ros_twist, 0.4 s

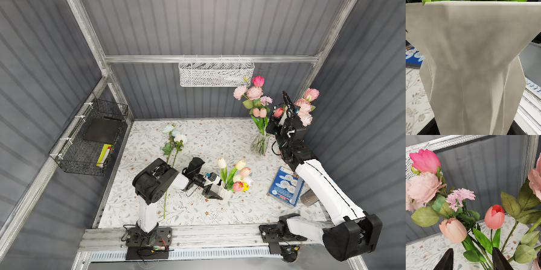R 404 -281 356, 97 -15 -19, -19 -95 -23, 40. L 168 -38 93, -45 -88 -12, -89 45 2, 61. Camera -122 65 891, 63 -2 -78, -3 -100 0

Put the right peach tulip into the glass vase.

right_twist: {linear: {x: -0.167, y: 0.069, z: -0.043}, angular: {x: 0.04, y: -0.37, z: 0.93}}
right_gripper: {position: 0.040}
left_twist: {linear: {x: 0.000, y: 0.000, z: 0.000}, angular: {x: 0.00, y: 0.00, z: 0.00}}
left_gripper: {position: 0.044}
